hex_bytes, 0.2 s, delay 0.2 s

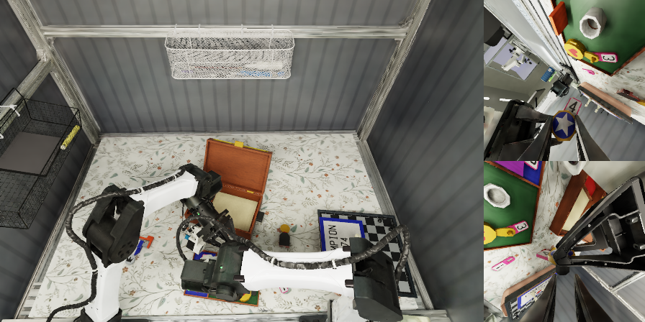R 3 715 293, 15 68 72, -25 -68 69, 27. L -30 742 308, 64 41 -65, 35 60 72, 33. Camera 882, 0 77 63, 100 0 0

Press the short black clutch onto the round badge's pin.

800800800800800800B9F807802802800800800FFF
